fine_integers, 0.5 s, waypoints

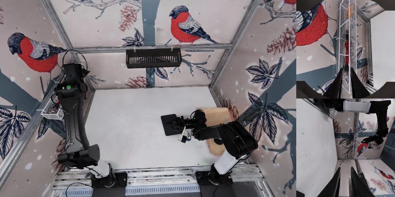R 268 -54 179, -2 100 -1, 2 1 100, 25. L 353 477 420, 47 68 -55, 0 -63 -78, 19. Camera -101 73 891, 64 0 -77, -2 -100 -1
26816,-5373,17942,-50,-22071,-21957,2503,35321,47653,41977,-21947,2639,-5548,1906

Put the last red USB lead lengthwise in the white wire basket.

26801,-5354,17985,0,-22075,-21985,2624,34678,47472,42478,-21818,2542,-5441,2048
